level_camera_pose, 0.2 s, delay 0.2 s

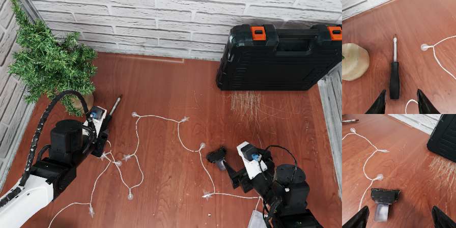R 204 655 154, -36 53 77, 86 -13 50, 87. L -228 670 249, 17 67 72, 91 17 -37, 44. Camera 757, 0 91 41, 100 0 0
R551664289464553577586487550087 L443668312517567572591517463044

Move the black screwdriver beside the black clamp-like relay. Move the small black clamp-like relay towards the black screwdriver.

R549670282463560571588498548088 L438669310515570569591518462045
